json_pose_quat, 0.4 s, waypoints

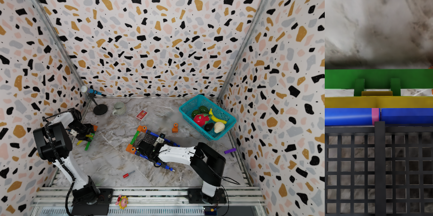R 242 -20 59, 55 2 -84, -34 -91 -25, 8. L 341 418 45, 3 -21 -98, 100 -7 5, 57. Camera -114 -55 889, 64 -1 -76, 0 -100 1
{"right": {"position": [0.242, -0.020, 0.059], "rotation": [0.073, -0.936, 0.203, -0.277], "gripper": 0.008}, "left": {"position": [0.341, 0.418, 0.045], "rotation": [0.089, 0.730, 0.675, -0.060], "gripper": 0.057}}

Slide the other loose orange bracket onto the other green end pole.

{"right": {"rotation": [0.070, -0.938, 0.203, -0.272], "gripper": 0.000}, "left": {"position": [0.346, 0.416, 0.045], "rotation": [0.090, 0.734, 0.670, -0.056], "gripper": 0.058}}
